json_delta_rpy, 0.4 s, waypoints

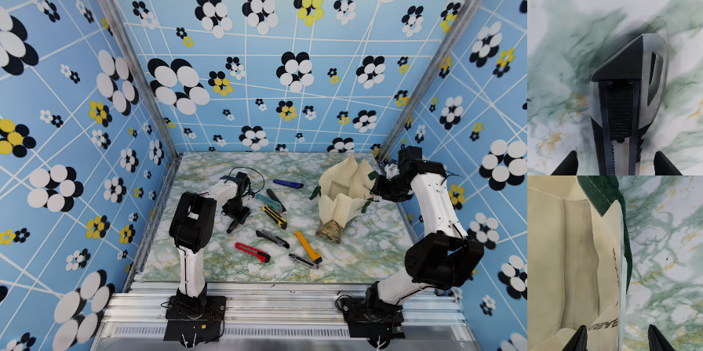R 350 -362 208, 33 5 -94, -32 -93 -16, 45. L 340 191 19, -3 1 -100, -58 -82 1, 56. Camera -120 71 885, 64 0 -77, 1 -100 0

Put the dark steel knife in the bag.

{"right": {"position": {"x": 10.0, "y": 0.1, "z": 0.0}, "rotation": {"roll": -0.4, "pitch": -2.3, "yaw": -0.5}, "grip": 0.00}, "left": {"position": {"x": 2.0, "y": 0.0, "z": -10.0}, "rotation": {"roll": -0.2, "pitch": -1.0, "yaw": 0.2}, "grip": 0.60}}
